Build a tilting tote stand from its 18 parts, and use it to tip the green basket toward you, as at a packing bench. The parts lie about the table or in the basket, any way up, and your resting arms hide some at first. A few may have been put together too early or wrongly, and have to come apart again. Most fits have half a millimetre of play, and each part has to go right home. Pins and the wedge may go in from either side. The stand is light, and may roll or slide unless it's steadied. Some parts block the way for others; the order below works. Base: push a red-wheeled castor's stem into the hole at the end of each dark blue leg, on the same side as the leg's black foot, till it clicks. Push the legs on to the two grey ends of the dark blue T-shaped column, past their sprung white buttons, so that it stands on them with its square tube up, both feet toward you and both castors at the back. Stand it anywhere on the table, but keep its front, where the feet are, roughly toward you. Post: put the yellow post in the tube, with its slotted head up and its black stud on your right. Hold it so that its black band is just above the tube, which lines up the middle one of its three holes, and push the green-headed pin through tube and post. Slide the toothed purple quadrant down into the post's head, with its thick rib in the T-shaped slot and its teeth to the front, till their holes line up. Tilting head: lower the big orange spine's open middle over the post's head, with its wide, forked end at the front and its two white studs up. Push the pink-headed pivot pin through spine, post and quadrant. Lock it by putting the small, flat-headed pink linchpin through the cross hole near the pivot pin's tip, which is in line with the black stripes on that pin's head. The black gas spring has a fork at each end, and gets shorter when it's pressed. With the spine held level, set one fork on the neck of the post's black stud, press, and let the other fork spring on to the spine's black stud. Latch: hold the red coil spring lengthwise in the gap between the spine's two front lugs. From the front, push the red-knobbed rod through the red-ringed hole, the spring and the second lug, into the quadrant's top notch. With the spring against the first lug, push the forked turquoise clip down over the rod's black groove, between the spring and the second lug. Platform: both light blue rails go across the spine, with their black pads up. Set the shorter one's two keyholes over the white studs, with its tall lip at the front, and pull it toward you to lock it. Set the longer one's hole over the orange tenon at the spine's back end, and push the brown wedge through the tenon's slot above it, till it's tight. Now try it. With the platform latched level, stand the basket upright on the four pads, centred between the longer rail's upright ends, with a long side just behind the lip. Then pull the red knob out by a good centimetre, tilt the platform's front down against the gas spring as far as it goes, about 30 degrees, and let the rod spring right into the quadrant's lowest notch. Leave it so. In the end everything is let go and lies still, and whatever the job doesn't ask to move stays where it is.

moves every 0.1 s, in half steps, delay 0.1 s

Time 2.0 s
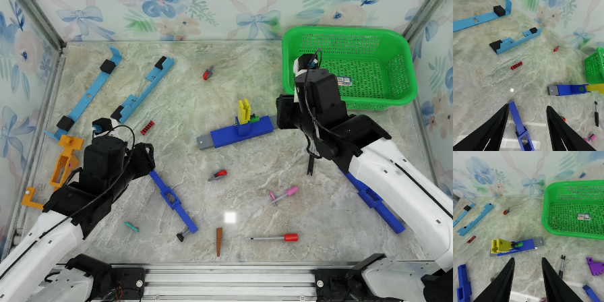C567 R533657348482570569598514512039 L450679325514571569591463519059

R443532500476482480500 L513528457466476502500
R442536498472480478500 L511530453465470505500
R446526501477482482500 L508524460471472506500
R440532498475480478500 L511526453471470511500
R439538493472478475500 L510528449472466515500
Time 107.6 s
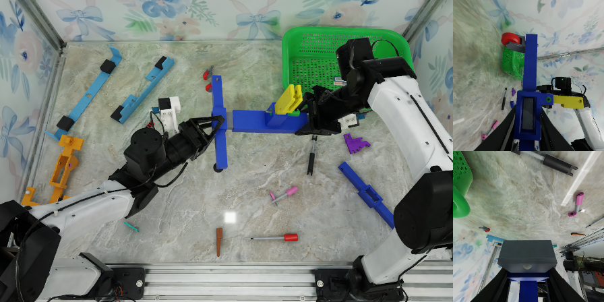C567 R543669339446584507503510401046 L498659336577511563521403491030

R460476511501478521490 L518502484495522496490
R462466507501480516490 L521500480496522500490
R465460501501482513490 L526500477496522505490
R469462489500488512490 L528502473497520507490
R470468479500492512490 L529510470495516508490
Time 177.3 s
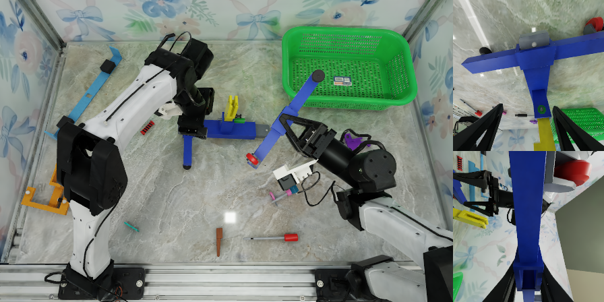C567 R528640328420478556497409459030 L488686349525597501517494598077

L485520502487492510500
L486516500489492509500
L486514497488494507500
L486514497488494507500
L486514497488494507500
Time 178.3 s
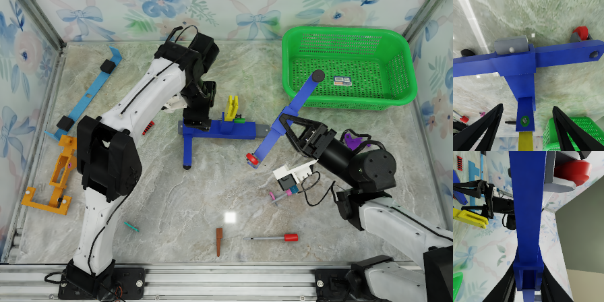C567 R528640328420478556497409459030 L488690356520598502512496599077

L487506480489498505500
L488506481490498504500
L490506485492498503500
L494506490494498501500
L495504492
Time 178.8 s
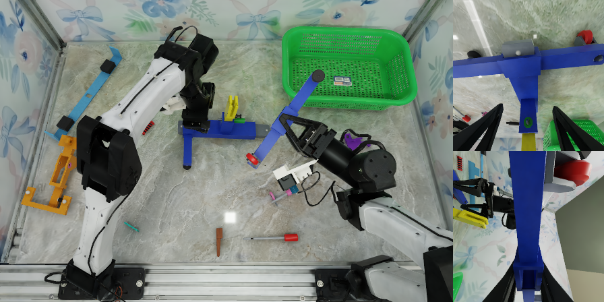C567 R528640328420478556497409459030 L487690354518598500511498599077

L496504493
L500504496
L501504497
hold
hold
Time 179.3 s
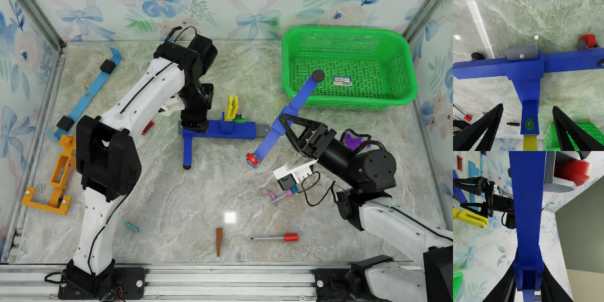C567 R528640328420478556497409459030 L487691353518598498511500599077

hold
hold
hold
L506522499500502500496
L509540499
L512544500
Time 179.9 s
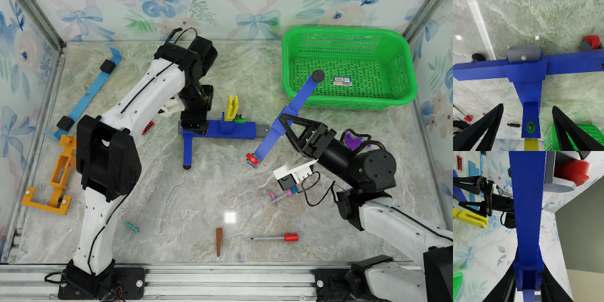C567 R528640328420478556497409459030 L486694352516599496511502599074

L516538507
L516532511504502495500
L515528512504500495500
L514526510
L514516508
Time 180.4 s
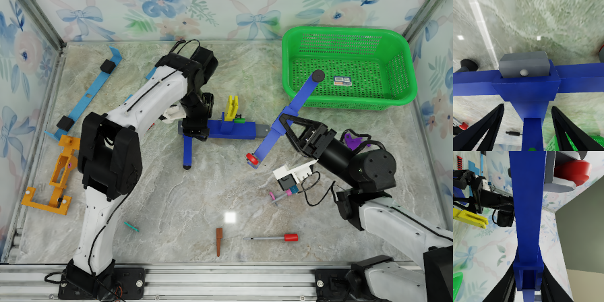C567 R528640328420478556497409459030 L486701352517598495510503599074

L514514508
L513514506
L514520503
L514522503
L513516506
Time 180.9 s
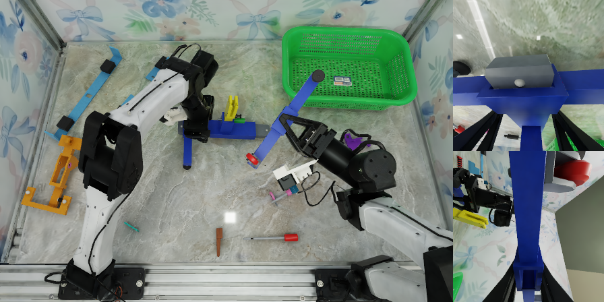C567 R528640328420478556497409459030 L486703352517598496510503599074

L512510504
L512504504
L511502503
L511500503
L511500503
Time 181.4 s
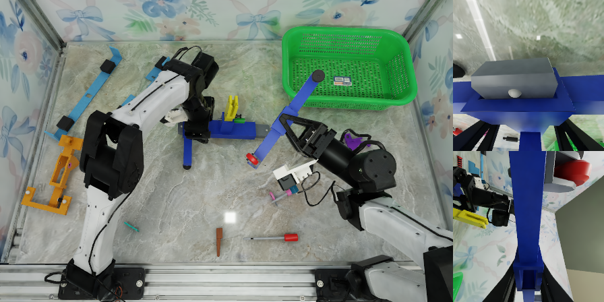C567 R528640328420478556497409459030 L487705353517598496510502600074

L510500501
L509500499
L504500500
hold
hold
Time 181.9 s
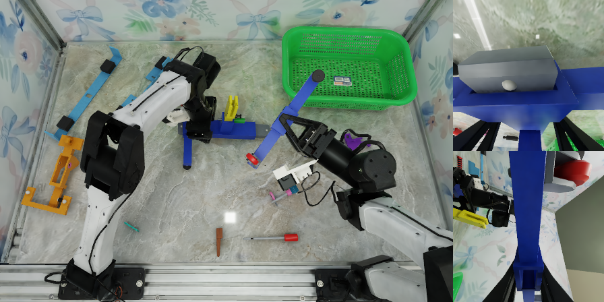C567 R528640328420478556497409459030 L488705353518598497510501599074

hold
L498500501500500500460
L498500501500500500460
L500500500500500500460
L498500501501502502460
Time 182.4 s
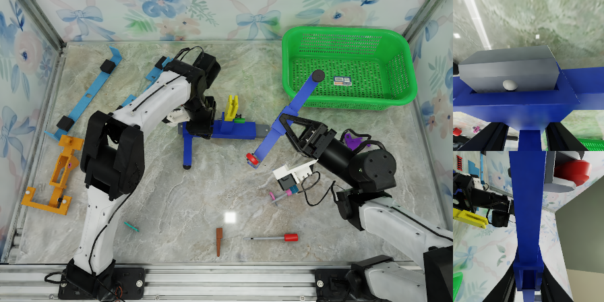C567 R528640328420478556497409459030 L488705353518598497510501599049

L500500500501502502460
L500500500500502500460
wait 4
R499506498487496506490 L497474499
R497510499472492513490 L497448499
R494514499461488517490 L486424490498504497490
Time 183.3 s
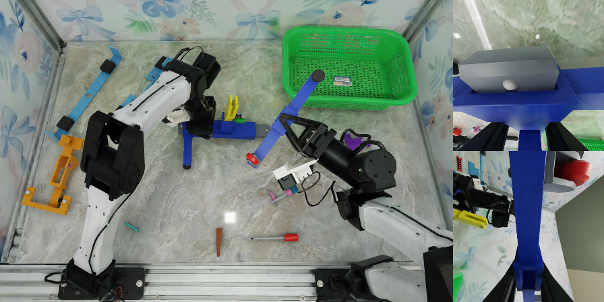C567 R528640328420478556498408461030 L488705353518598497510502599049

R493520497453484520490 L474404481496508493490
R493522497449484520490 L460394462495516484490
R492522495449482520490 L449382452493522474490
R494518494458486517490 L456384457497520473490
R493516493460486515490 L460374452500520467490
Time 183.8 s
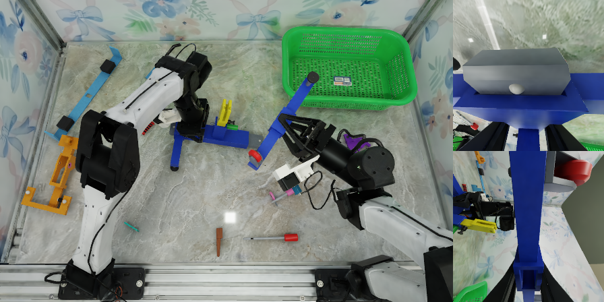C567 R527642328418482555511402485030 L481702348517597486516511598047

R494518494458486517490 L471370450504522457490
R494516494464488513490 L486376455506520456490
R494516494462488514490 L489372453508520453490
R497516495462490514490 L489376455510518451490
R497516495464490513490 L488382451509518450490
